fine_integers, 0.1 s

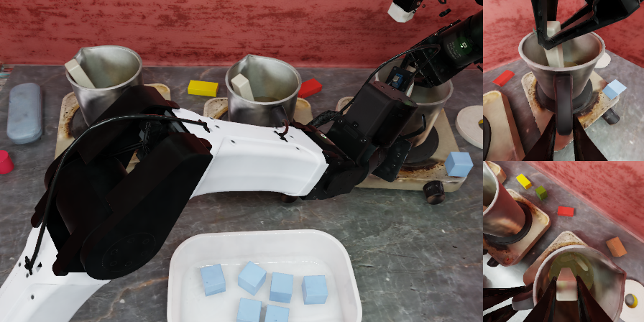R 493 -246 173, 46 36 -81, 64 -76 3, 23. L 408 -203 111, 72 -51 -47, -57 -82 0, 17. Camera -85 29 599, 67 -2 -74, 0 -100 2
49280,-24629,17314,-26520,-9835,-8737,2271,40805,-20349,11121,23400,-7355,14049,1689

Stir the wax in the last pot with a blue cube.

47896,-26838,17215,-26451,-9683,-8587,0,40809,-20360,11126,23375,-7341,14067,0
